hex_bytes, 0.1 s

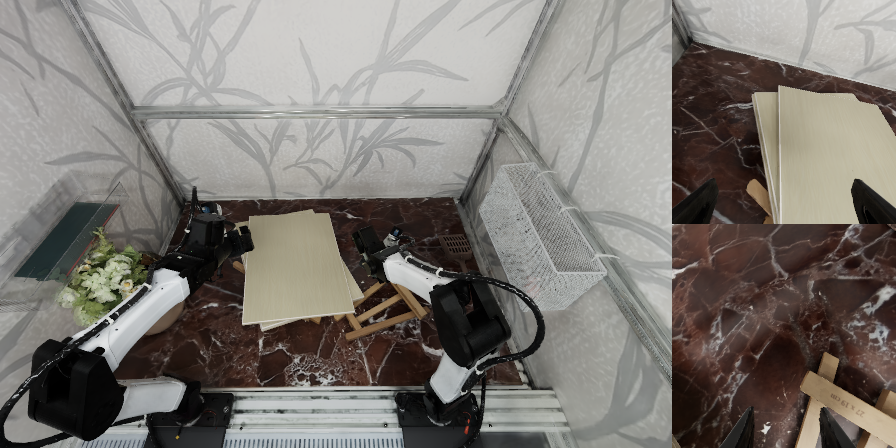R 137 788 500, 21 81 55, 85 13 -51, 44. L -297 663 508, -4 59 81, 97 -17 17, 94. Camera 880, 0 77 64, 100 0 0

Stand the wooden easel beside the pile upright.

7DE8007F97CB7DA836888800800800800800800000
